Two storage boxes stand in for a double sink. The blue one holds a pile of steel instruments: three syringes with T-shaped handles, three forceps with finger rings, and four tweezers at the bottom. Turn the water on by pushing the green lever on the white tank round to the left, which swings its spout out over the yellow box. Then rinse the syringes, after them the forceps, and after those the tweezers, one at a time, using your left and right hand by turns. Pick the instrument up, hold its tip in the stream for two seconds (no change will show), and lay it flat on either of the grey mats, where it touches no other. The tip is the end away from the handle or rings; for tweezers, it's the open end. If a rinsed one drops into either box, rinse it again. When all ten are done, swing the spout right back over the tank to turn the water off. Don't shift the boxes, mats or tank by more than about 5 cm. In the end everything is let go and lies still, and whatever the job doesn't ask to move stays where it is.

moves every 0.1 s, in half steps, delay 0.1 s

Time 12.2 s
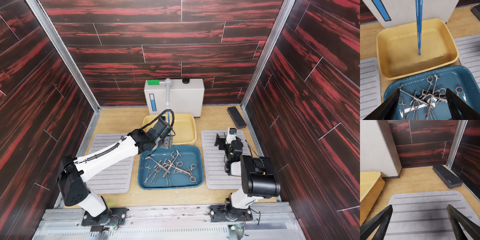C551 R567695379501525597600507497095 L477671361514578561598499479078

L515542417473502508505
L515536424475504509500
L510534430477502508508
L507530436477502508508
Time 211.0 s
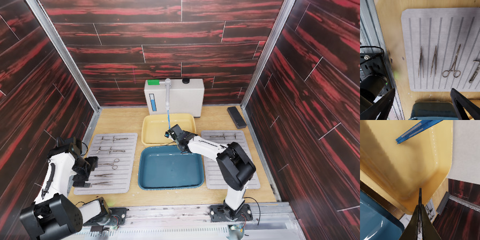C551 R511696376513574566529433569005 L390691317500600500498500600094

R558488433477486503496
R557488433476484505496
R559492432475484503496
R557492431475484503496
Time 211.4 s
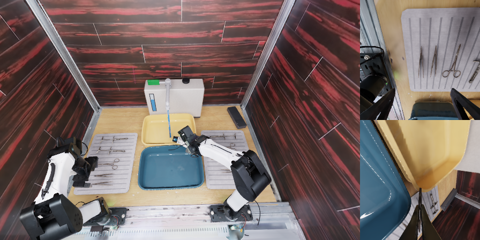C551 R522696366510581557526442577005 L390691317500600500498500600094

R556494428473484502496
R557496426473482502496
R558498425472482504496
R559500423472482504496
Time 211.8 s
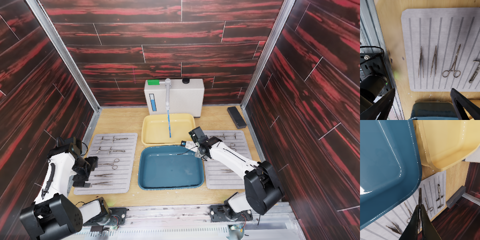C551 R533695357508588548523452585005 L390691317500600500498500600094

R557500422471482503496
R555500421471480501496
R555502421471480501496
R556504417471480503496
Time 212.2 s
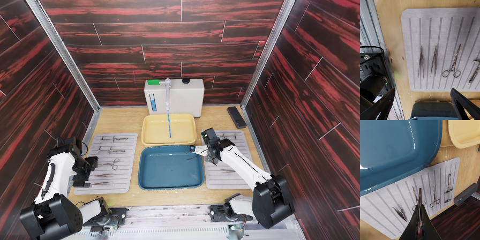C551 R542695349507592538520461590005 L390691317500600500498500600094

R556504417471480503496
R552510418470478505496
R548518418468476504496
R545532419468476504496
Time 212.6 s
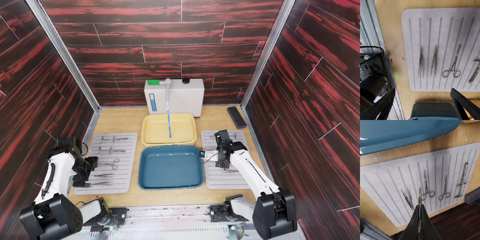C551 R555696339506597525516474595005 L390691317500600500498500600094

R541540424468476504496
R536550430472476505496
R527552440474476506496
R513538458482480507496
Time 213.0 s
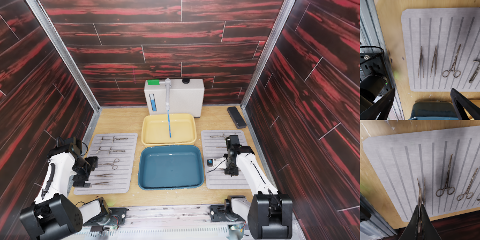C551 R564704329506599510511489599005 L390691317500600500498500600094

R506534470486482507496
R504530480491484507496
R507532479489486506496
R503524484491488507496
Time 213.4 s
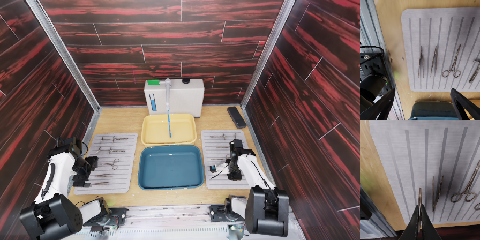C551 R568710324505600501505499600005 L390691317500600500498500600094

R498520488495490507496
R497518492500492506496
R495520491500494506496
R494512493500496506496
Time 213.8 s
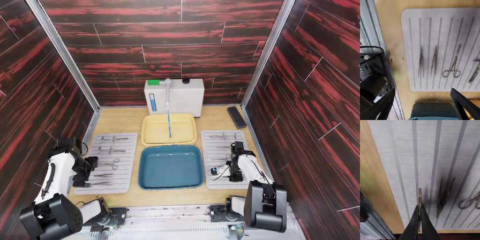C551 R569714323505600498502501600005 L390691317500600500498500600094

R492510494500496506496
R492512494
R490516492500498506496
R490516492498498506496
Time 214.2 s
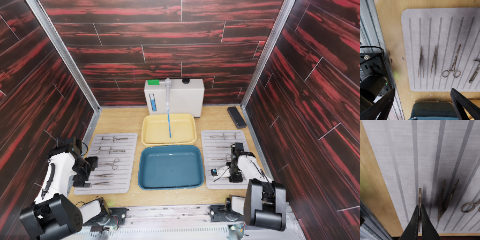C551 R570716323505600499502501600005 L390691317500600500498500600094

R492510494
R491504496
R492500494
R490500492500498506496
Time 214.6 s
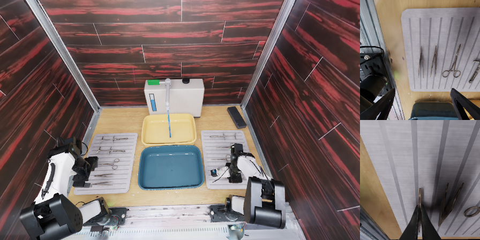C551 R570718323505600499502501600005 L390691317500600500498500600094

R490500492498498506496
R489498491498498506496
R490498492
R492498492
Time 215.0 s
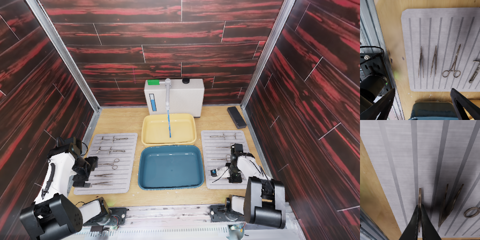C551 R569718323504600499501501600005 L390691317500600500498500600094

R495498491
R496498494
R498498495
hold
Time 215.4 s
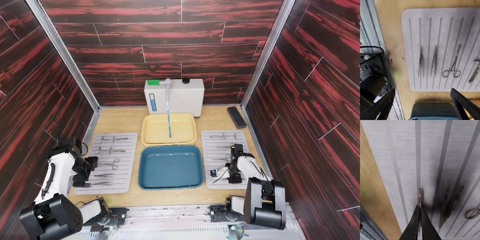C551 R569718322503600498501502600005 L390691317500600500498500600094

hold
hold
hold
hold
R502500501500500500521
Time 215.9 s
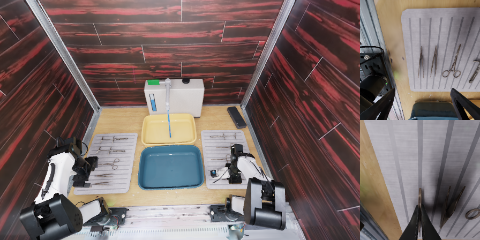C551 R568718322502600498501502600005 L390691317500600500498500600094

R502500501500500500521
R500500500500500500515
R499500502
hold
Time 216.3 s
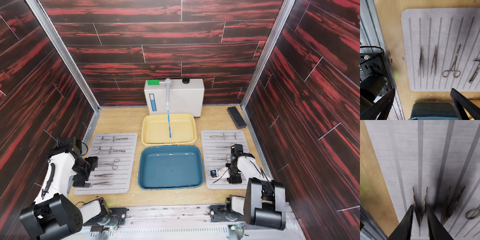C551 R568718322502600498501502600024 L390691317500600500498500600094

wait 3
R502486501
R502472501
R501444503
R501420507
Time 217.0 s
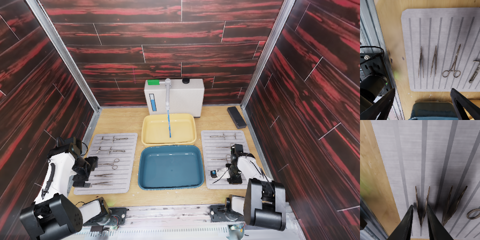C551 R568716321502600497501503600024 L390691317500600500498500600094

R502398505
R500388496
R476408501503510508500
R453434508508518516500
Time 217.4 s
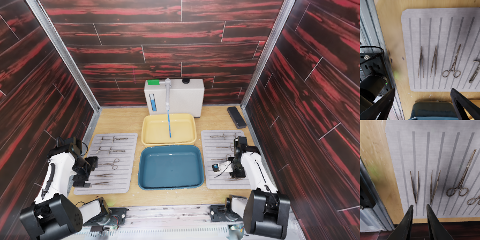C551 R569703324503600501500499600024 L390691317500600500498500600094

R436454519514526523500
R428456532519530527500
R427450545525534528500
R425448553529538529500
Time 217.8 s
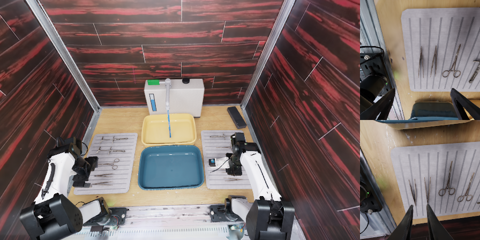C551 R560694326494600507510493599024 L390691317500600500498500600094

R426446558531538528495
R425444564533540529495
R426442568535540530495
R426440573536542533500
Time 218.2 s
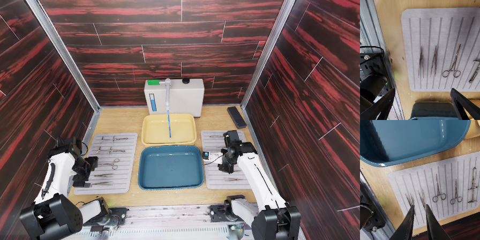C551 R549689331485597519524485596020 L390691317500600500498500600094

R425438575536542533500
R424434577538542533500
R425430579541542532500
R429426581542544533500
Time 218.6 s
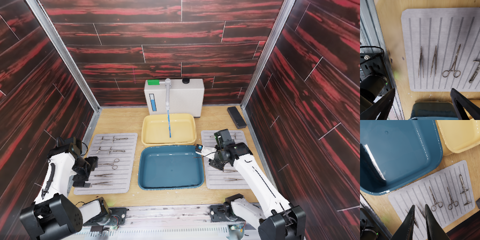C551 R538685336477592532540479589018 L390691317500600500498500600094

R430422583545544532495
R429420585544544534495
R429418587544544534495
R429416587544546534500
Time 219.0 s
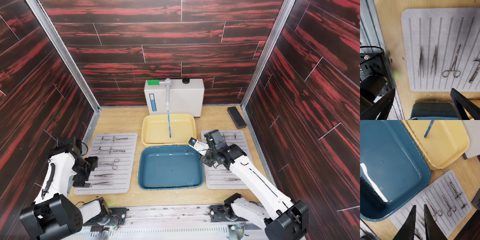C551 R528680341474585545553474580014 L390691317500600500498500600094

R428414589545546536500
R429412587547546537500
R429408587548546540500
R428404584548546540500
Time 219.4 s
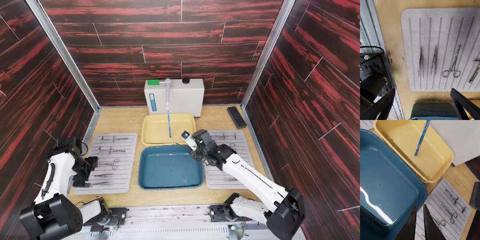C551 R517676348473576559567471568012 L390691317500600500498500600094

R426400584548546542500
R426398582549546543500
R428398578549546544500
R430400574549546544500
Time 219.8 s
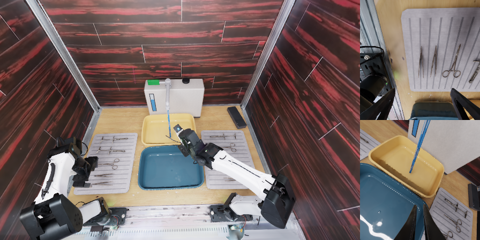C551 R504670357477562575581470550012 L390691317500600500498500600094

R430398573548544546495
R431396571548544546495
R433396567548544546500
R434398563548544546500
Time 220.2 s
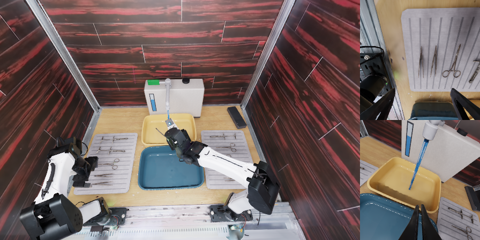C551 R493664366483548586591473532005 L390691317500600500498500600094

R456412547539536540500
R466418540536532537500
R470422535533530536500
R464422535531528535500
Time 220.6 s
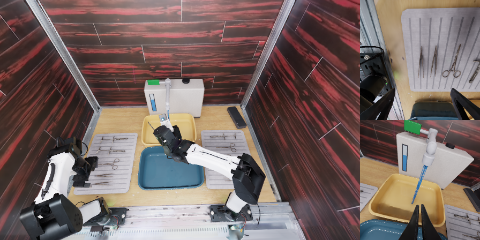C551 R485659372491535593596479517005 L390691317500600500498500600094

R469434528528524531500
R477442523525522528495
R481446518523520527495
R482446516521518526500
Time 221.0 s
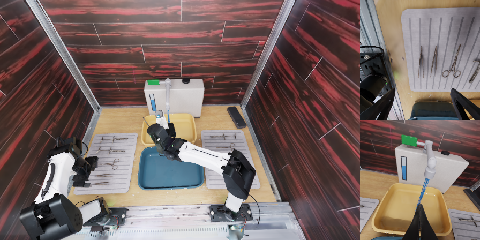C551 R480655376496527596598484509000 L390691317500600500498500600094

R481448514520516526500
R481450514520516524500
R481452514520516524500
R482456512519516523500
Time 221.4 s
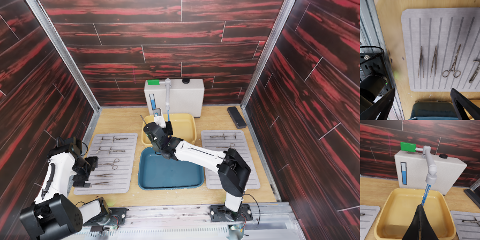C551 R477653377498523597599488505000 L390691317500600500498500600094

R487458510517512520500
R493460506516510520500
R496462505514510519500
R497466503512508518500
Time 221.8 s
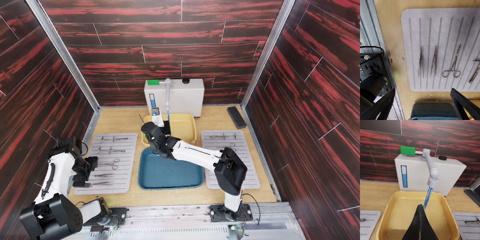C551 R476651378501520598600490501000 L390691317500600500498500600094

R497468503511508515500
R497468503511508515500
R495472502511506515500
R497480503508504512500
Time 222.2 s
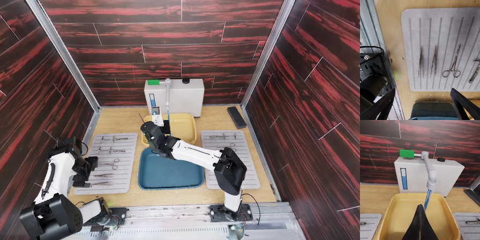C551 R476650379502518598600492500000 L390691317500600500498500600094

R499490502504502506500
R499496502
hold
hold
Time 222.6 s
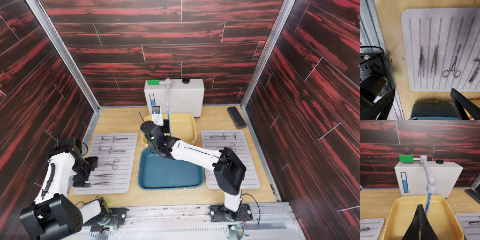C551 R475647379503515599600497497000 L390691317500600500498500600094

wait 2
R497500527500500500500
R496498555
R497498579503500499500
R501500591
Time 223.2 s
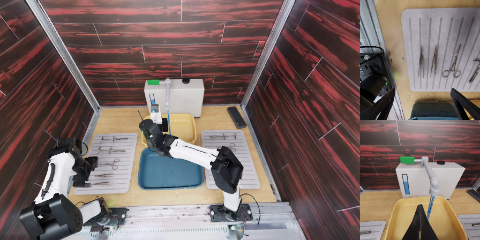C551 R473646383503514599600499497000 L390691317500600500498500600094

R502500592504496495500
R500496589504494495500
R514496565503488497500
R527494544502484496500
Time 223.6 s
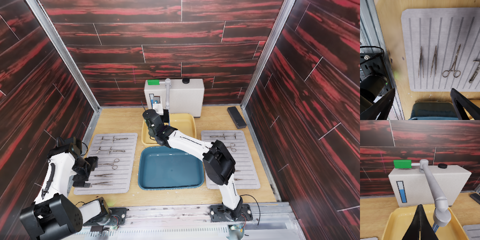C551 R475647397506512599600499494000 L390691317500600500498500600094

R541494522502480496500
R548494505500480496500
R562480498503476499500
R576472500504474502500
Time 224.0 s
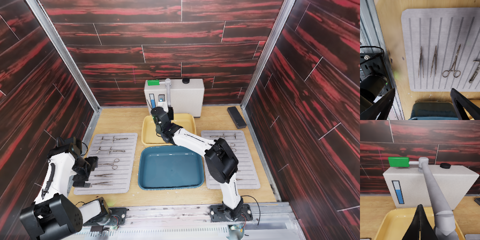C551 R480650401498514599600498502000 L390691317500600500498500600094

R588476507504470500500
R590476512504466500500
R586476517506464500500
R579474518506462500500
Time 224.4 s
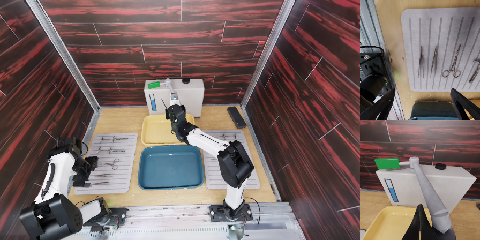C551 R493650404487515598599499514000 L390691317500600500498500600094

R571474521506460500500
R566476523506458500500
R563476526506458500500
R561476530506458500500
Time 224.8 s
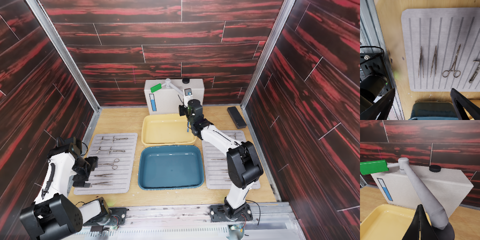C551 R505650409473516595596500527000 L390691317500600500498500600094

R554476536509456499500
R549474544509456499500
R540482554507458499500
R537486557505458498500
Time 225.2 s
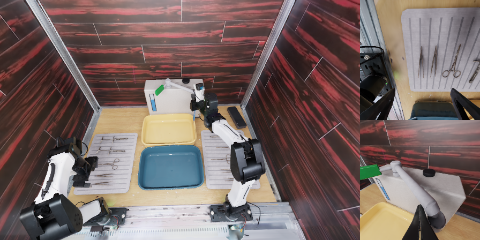C551 R517648418455514588589502545000 L390691317500600500498500600094

R528484551505462498500
R522484546505466498500
R515484541505472498500
R513484540506476496500
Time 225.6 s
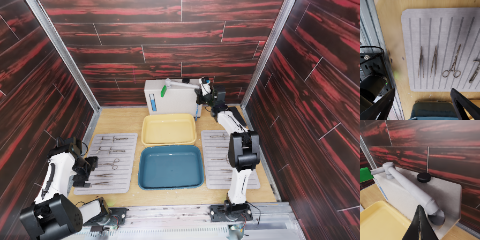C551 R522648429442514580581503558000 L390691317500600500498500600094

R510484524506482496500
R509484521506484496500
R507484518505486498500
R510484524507486499500
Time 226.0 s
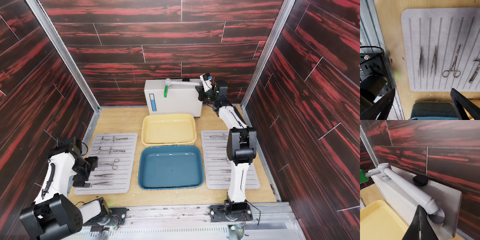C551 R523648435437514576577503563000 L390691317500600500498500600094

R509484515507490499500
R509484510508490497500
R509484510508492497500
R510484513508492497500
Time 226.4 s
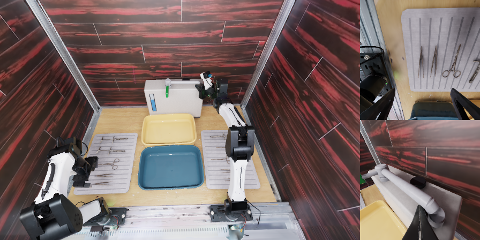C551 R524648439433514573574504567000 L390691317500600500498500600094

R511484515508492497500
R512486518508494497500
R512486523510496498500
R515486521512502497500
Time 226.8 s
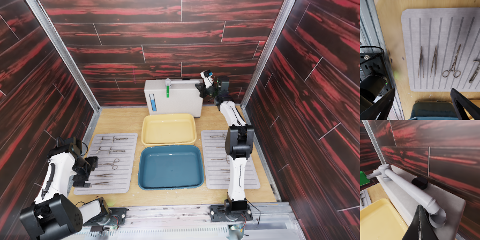C551 R523648439428515568570506572000 L390691317500600500498500600094

R517486522515506495500
R520486524518510494500
R520486524518512494500
R520486524518512494500
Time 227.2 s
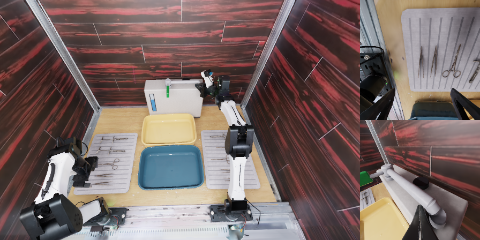C551 R523647439426515565567508574000 L390691317500600500498500600094

R520486524518512494500
R520486524518512494500
R520486524518512494500
R533484503514514493500
R545482482512518492500
R555482458509520489500
R559478436503518488500
R562470426502516490500
R556464419502512490500
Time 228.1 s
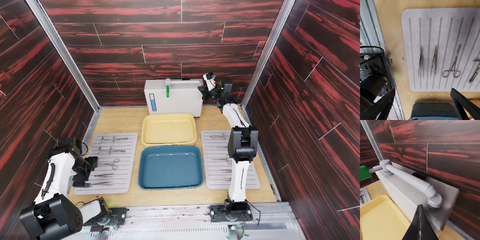C551 R529649434432518571573505568000 L390691317500600500498500600094

R544470421502510490514
R538478425499508491512
R533492432497506492530
R532502435497506492521
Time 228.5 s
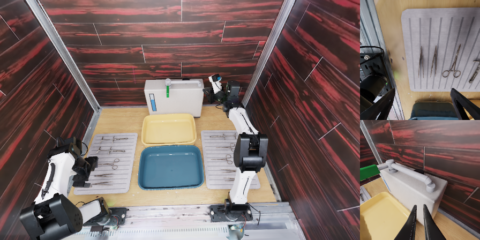C551 R535644423437520575577503564017 L390691317500600500498500600094

R528506438497506492532
R526504437497504492522
R520498452498502495512
R519496454498502495522
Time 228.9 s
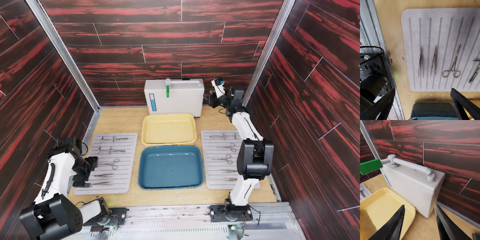C551 R538645416440523577579502561053 L390691317500600500498500600094

R519500456498502495521
R518506453496502494511
R514502462
R513500464500502496522
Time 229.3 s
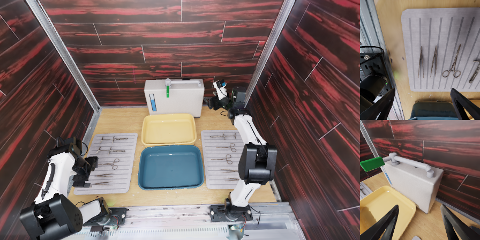C551 R540645412442525578580502559073 L390691317500600500498500600094

R512502466499502497522
R513504464497502497512
R515498465
R514496462
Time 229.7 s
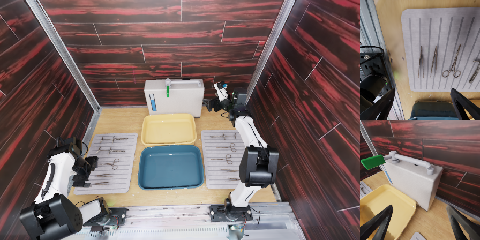C551 R541646410443526578581502558094 L390691317500600500498500600094

R512500466
R510500472
R506502476
R505502478
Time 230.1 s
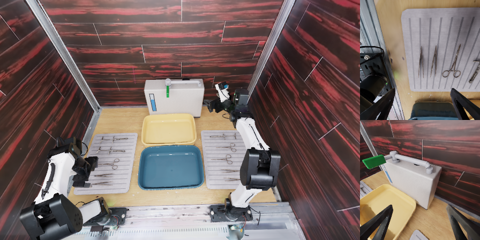C551 R542645408444526579582502557094 L390691317500600500498500600094

R505502478
R505500478
R503498482
R499498487
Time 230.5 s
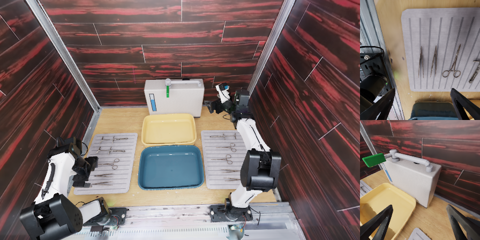C551 R543645406445527579582501557094 L390691317500600500498500600094

R497500492
R497504497
R498504499
hold
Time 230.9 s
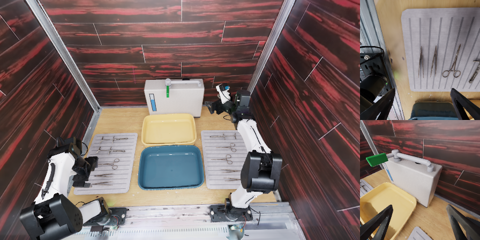C551 R543645405444527578581501558094 L390691317500600500498500600094

hold
hold
hold
hold
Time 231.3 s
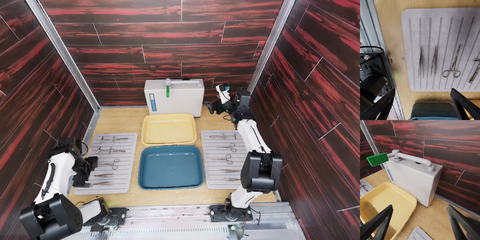C551 R543645405443527578581501558094 L390691317500600500498500600094

hold
hold
hold
hold
